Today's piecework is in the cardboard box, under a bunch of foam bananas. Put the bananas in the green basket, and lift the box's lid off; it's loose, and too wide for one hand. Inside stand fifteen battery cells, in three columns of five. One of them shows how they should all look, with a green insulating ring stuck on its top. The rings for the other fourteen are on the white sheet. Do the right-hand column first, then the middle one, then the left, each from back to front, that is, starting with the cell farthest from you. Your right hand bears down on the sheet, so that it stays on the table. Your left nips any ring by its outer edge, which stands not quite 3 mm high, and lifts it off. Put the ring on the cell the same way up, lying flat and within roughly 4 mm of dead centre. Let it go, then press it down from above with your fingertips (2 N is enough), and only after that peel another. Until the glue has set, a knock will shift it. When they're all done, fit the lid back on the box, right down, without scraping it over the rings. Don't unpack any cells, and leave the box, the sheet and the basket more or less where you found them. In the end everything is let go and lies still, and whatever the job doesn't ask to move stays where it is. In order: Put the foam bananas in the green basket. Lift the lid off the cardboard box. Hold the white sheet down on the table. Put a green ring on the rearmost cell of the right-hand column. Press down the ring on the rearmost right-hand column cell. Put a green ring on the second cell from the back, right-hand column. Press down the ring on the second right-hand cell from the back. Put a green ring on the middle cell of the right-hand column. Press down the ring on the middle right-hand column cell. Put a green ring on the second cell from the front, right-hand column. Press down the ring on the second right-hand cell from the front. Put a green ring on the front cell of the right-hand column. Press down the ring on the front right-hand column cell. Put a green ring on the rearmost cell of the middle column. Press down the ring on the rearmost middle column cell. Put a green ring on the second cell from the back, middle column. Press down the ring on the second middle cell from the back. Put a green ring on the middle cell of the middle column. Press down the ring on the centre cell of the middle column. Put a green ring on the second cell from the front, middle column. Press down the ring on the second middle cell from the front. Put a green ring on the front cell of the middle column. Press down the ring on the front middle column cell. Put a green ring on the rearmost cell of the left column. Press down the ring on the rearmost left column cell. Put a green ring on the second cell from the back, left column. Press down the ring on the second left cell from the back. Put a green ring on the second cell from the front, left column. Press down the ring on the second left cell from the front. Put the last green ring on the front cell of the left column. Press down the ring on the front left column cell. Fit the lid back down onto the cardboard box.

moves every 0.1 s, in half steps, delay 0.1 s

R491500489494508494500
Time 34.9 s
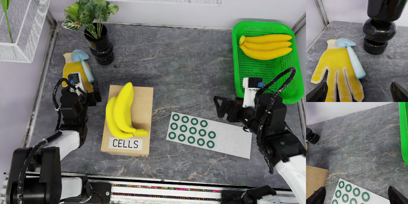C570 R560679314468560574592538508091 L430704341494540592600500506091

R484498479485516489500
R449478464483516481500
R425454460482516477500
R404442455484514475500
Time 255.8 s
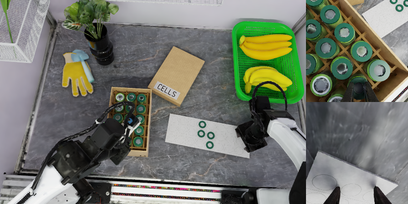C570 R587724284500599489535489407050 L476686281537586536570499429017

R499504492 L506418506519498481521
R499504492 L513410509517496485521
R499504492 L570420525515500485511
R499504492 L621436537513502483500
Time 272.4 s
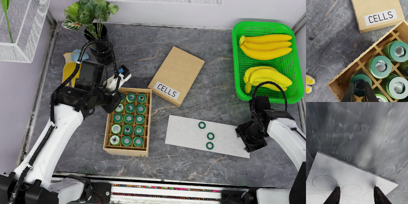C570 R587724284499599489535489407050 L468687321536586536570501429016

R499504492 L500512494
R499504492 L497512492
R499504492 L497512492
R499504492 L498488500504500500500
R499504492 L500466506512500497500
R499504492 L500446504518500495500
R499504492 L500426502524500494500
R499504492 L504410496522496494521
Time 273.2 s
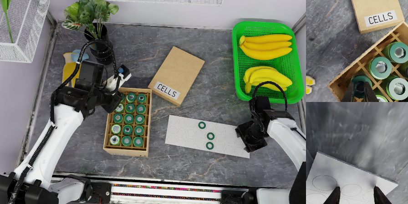C570 R587724284499599489535489407050 L468686321536586537571501429016

R499504492 L506402494516492497521
R499504492 L560416491514492495512
R499504492 L610432490514494495500
R499504492 L653458480512500493500
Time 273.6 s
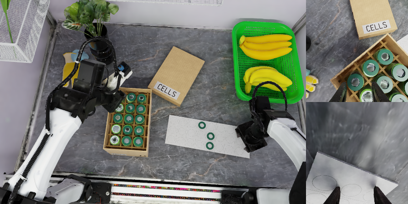C570 R587724284499599489535489407050 L474678319537583541571502430037

R499504492 L665468485509498491500
R499504492 L666482497513498489500
R499504492 L671488503515498485500
R499504492 L665510503515498483500
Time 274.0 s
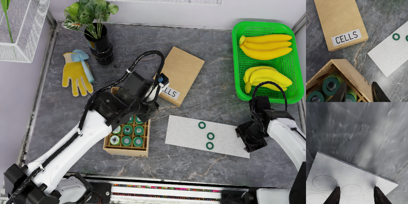C570 R587724284499599489535489407050 L504683309540585534564500423037

R499504492 L663524506515500481500
R499504492 L655540504515500481500
R499504492 L651548503513500483500
R499504492 L643546503513502483500
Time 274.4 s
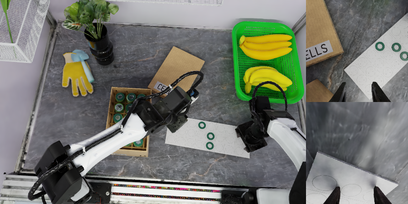C570 R587724284499599489535489407050 L527699304542586529559498420037

R499504492 L635540504513502483500
R499504492 L619530507513502483500
R499504492 L607522510511500485500
R499504492 L579518514509500489500
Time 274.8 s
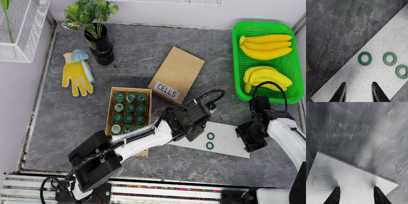C570 R587724284499599489535489407050 L540713300542587526556497417037

R499504492 L558518518508498493500
R499504492 L538508519508498495500
R499504492 L530500522508498495500
R499504492 L530482520510498493500
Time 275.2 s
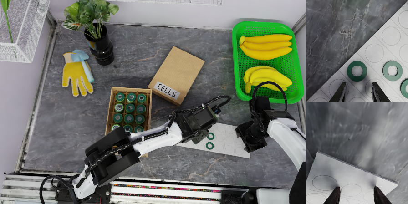C570 R587724284500599489535489407050 L545723299539589524556497417037

R499504492 L532470522511498491500
R499504492 L528466520511498491500
R499504492 L527466518511498491500
R499504492 L525468518511498491500
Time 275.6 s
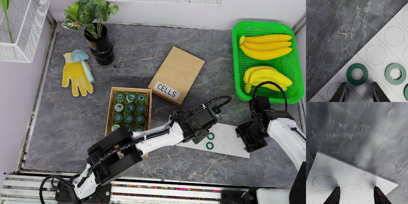C570 R587724284500599489535489407050 L545724300539589524556497417037

R499504492 L525468518511498491500
R499504492 L523470514509498491500
R499504492 L517478511506500494500
R499504492 L508488505
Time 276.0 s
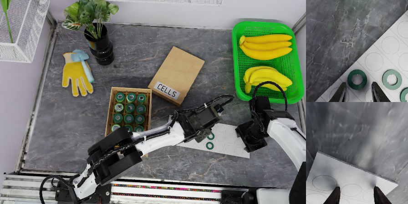C570 R587724284500599489535489407050 L548720302542586528556499417037

R499504492 L502496502
R499504492
R499504492
R499504492
R499504492 L496508502500500502500
R499504492 L496516502498500504500
R499504492 L494522504
R499504492 L492528505496498506500
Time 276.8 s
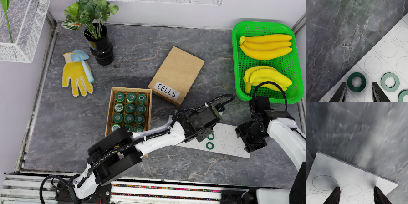C570 R587724284500599489535489407050 L549720302542586528556499417037

R499504492 L492524505
R499504492 L494518504
R499504492 L494514504
R499504492 L494516504498498504500
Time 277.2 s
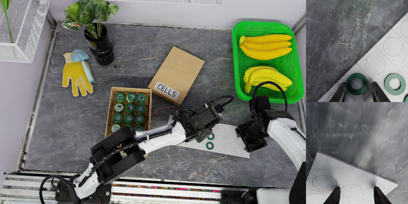C570 R587724284500599489535489407050 L548723302541587527556499417037

R499504492 L496514504
R499504492 L494514504
R499504492 L494510504
R499504492 L492510503
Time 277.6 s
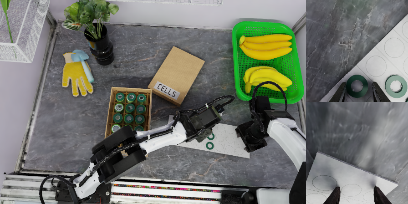C570 R587724284500599489535489407050 L549724302540587527557499418037

R499504492 L492510503
R499504492 L492510505
R499504492 L492510503
R499504492 L492510499
R499504492 L492510497
R499504492 L492510497
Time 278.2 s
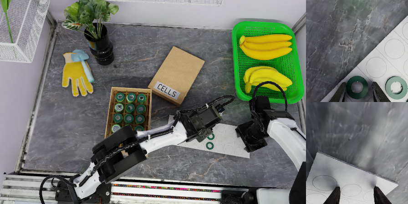C570 R587724284500599489535489407050 L549724302540587527557499418037

R499504492 L492510497
R499504492 L492510497
R499504492 L492508497
R499504492 L492510497
R499504492 L492510497
R499504492 L492508497
R499504492 L494508496
R499504492 L494508496
R499504492 L494508498
R499504492 L494508496
R499504492 L494508496
R499504492 L494508498
R499504492 L494506498
R499504492 L496506498498500502487
R499504492 L496506498498500502487
R499504492 L496506496498502500493
R499504492 L496506496
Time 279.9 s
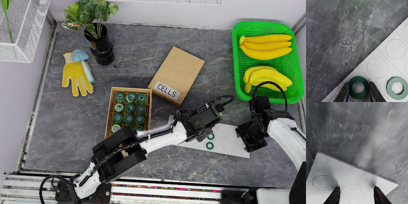C570 R587724284500599489535489407050 L549724303540587528557500418029

R499504492 L496506496
R499504492 L496506496
R499504492 L509484511504500494506
R499504492 L522462524507498487500
R499504492 L524446530509498483500
R499504492 L525430536511496481500
R499504492 L506418524502500496500
R499504492 L487406513497502510500
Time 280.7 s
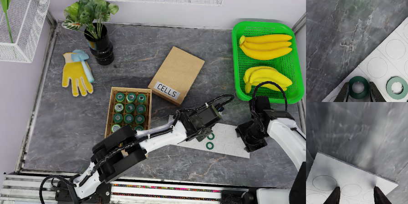C570 R587724284499599489535489407050 L549724302540588526557498418029

R499504492 L457366517501500508500
R499504492 L437340519508500499500
R499504492 L407324515513502491500
R499504492 L397304516519502483500
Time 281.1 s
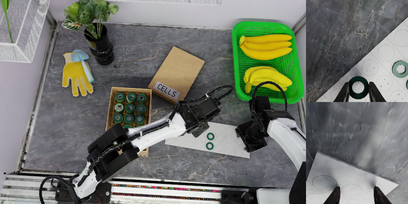C570 R587724284499599489535489407050 L537713304529593522560500420029

R499504492 L389308515522502478500
R499504492 L387322513523502480500
R499504492 L382346509521504480500
R499504492 L378360507523506480500
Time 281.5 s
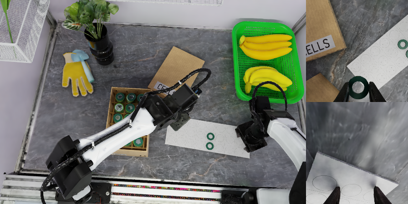C570 R587724284499599489535489407050 L519693306531591528563502423029

R499504492 L370388508522506478500
R499504492 L366404506526508478500
R499504492 L374428508526508478500
R499504492 L386442507527510480500
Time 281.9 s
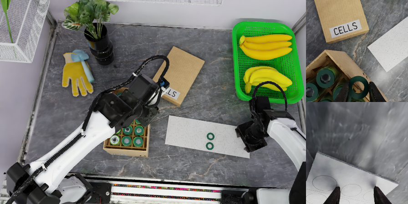C570 R587724284499599489535489407050 L490682308533588533568502427029

R499504492 L406452509527510482500
R499504492 L421458510525510484500
R499504492 L445470512521510488500
R499504492 L465482513517510491500
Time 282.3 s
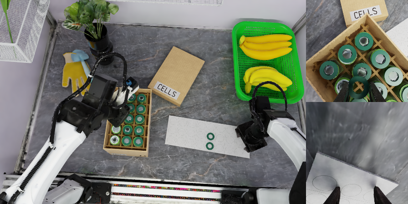C570 R587724284499599489535489407050 L473683308533588535572501430029

R499504492 L487486513515510493500
R499504492 L497484514515510493500
R499504492 L507470517517510491500
R499504492 L511466517519508492500
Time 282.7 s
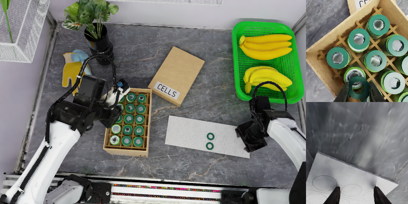C570 R587724284499599489535489407050 L467687308533589532572498430029

R499504492 L513466517519508492500
R499504492 L511466517520508494500
R499504492 L511466517520508494500
R499504492 L511466517520508494500
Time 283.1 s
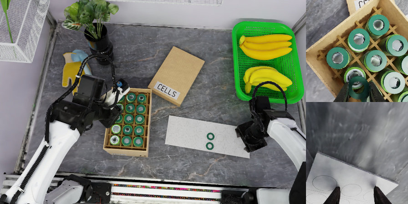C570 R587724284499599489535489407050 L467687308534589532571498430029

R499504492 L511468517520506494500
R499504492 L511468515518504495500
R499504492 L509472513516502495500
R499504492 L507480508510502495500
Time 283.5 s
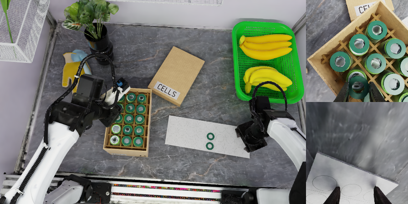C570 R587724284499599489535489407050 L468685309536586537570501428029

R499504492 L504490506
R499504492 L502496502
R499504492
R499504492
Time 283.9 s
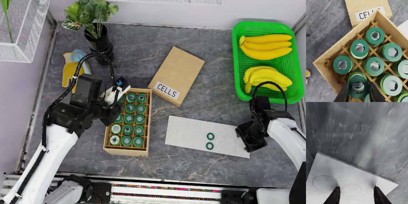C570 R587724284499599489535489407050 L468683310537585538569502428029

R499504492
R499504492 L500508500496500500500
R499504492 L498514502494498502500
R499504492 L498514502494498502500
R499504492 L498520502492498503500
R499504492 L496524504490498503500
R499504492 L496526504490498503500
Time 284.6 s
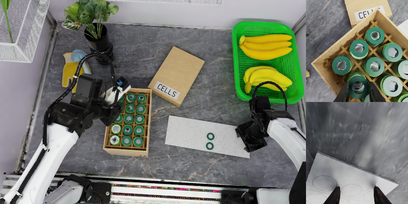C570 R587724284499599489535489407050 L469684310537585537569501428029

R499504492 L496522502490498503500
R499504492 L496518502492498503500
R499504492 L496518500492498503500
R499504492 L496520500492498503500
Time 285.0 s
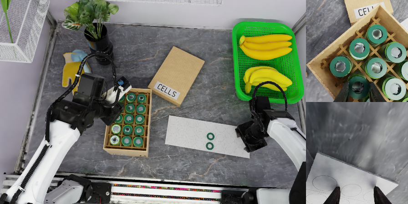C570 R587724284499599489535489407050 L469686310537586535569500428029

R499504492 L496518498492498503500
R499504492 L494516498494498502500
R499504492 L494514498494498502500
R499504492 L494516498494498502500
R499504492 L494516498494498502500
R499504492 L496514498494498502500
R499504492 L496514498494498502500
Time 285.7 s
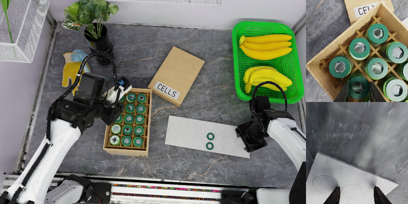C570 R587724284499599489535489407050 L469687310536587534569499428029

R499504492 L496510498
R499504492 L496508498
R499504492 L496506496
R499504492 L496506496
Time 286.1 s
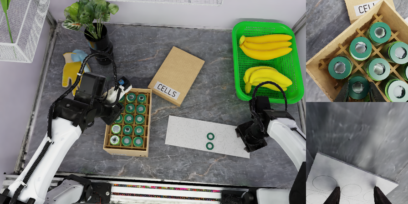C570 R587724284499599489535489407050 L468688311536587533569499428029

R499504492 L498506496
R499504492 L498506496
R499504492 L498506496
R499504492 L498504496
R499504492 L498504496
R499504492 L498504496
R499504492 L498504496
R499504492 L498504496
R499504492 L498504496
R499504492 L498504496
R499504492 L498504496
R499504492 L498504496
R499504492 L498504496
R499504492 L498504496
R499504492 L504490506506500498500
R499504492 L511474513512502493500
R499504492 L511474513512502493514
R499504492 L511476513512502493507
R499504492 L511476511510502493500
R499504492 L509474513512502493500
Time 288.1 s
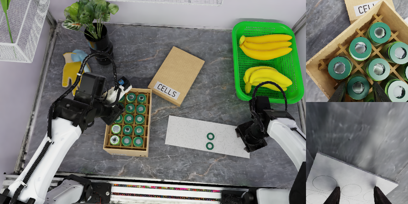C570 R587724284499599489535489407050 L469688311536587533569498428038

R499504492 L509472515512502493500
R499504492 L509472515512502493500
R499504492 L509474515512502493500
R499504492 L509444513521502490500
R499504492 L507414510531500490500
R499504492 L504422506527500490500
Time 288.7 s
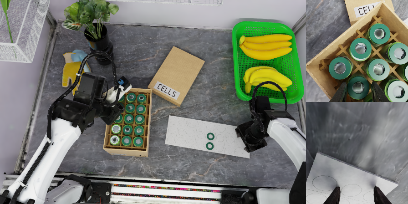C570 R587724284499599489535489407050 L469685311538585537569500428037

R499504492 L502444506520500494500
R499504492 L503474508508500497480
R499504492 L503490508502500500480
R499504492 L503490508502500500489
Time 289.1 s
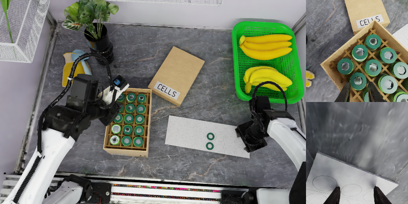C570 R587724284499599489535489407050 L469679310540581543569504428022

R499504492 L505490508
R499504492 L503490508
R499504492 L503490508
R499504492 L500512504494500502500
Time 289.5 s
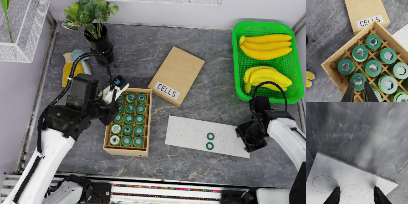C570 R587724284499599489535489407050 L469678311540581544569504428017

R499504492 L498536498486500505500
R499504492 L496552494483498507500
R499504492 L493556492481498509500
R499504492 L493548490483498507500
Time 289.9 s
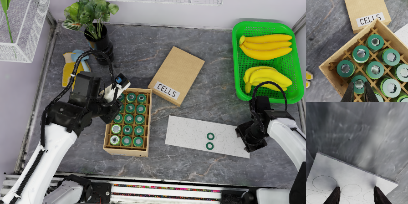C570 R587724284499599489535489407050 L469681312539583540569502428017

R499504492 L493544488485498507500
R499504492 L493536486488500505500
R499504492 L493532486490500505500
R499504492 L493534486490500505500
